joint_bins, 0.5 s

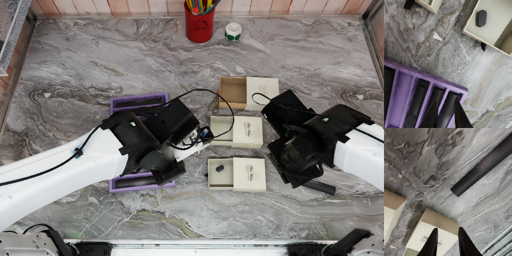R joints 31 80 52 -60 2 94, 195 -194 76, 3 -1 -100, -89 -45 -2, 28. L joints -49 91 60 -47 0 14, 211 64 75, 15 -16 -98, -89 -46 -6, 22. Camera 29 8 693, 40 1 -92, 0 -100 -1

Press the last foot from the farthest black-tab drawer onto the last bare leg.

84 108 104 132 125 158 74 110 150 150 126 124 109 58
